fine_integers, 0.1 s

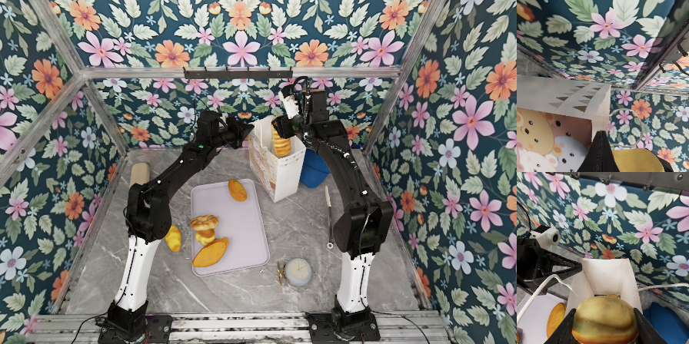R 544 -135 342, 74 47 -48, 51 -86 -4, 50. L 600 -32 273, 61 -77 -16, 9 -13 99, 0. Camera -124 -52 893, 63 -1 -77, -1 -100 0
54423,-13482,34237,-23868,-6307,-13937,5025,59953,-3220,27305,16619,5688,5013,0

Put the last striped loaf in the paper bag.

55068,-12980,31895,-24545,-6858,-13444,4326,60251,-3130,26371,16760,5883,4928,0
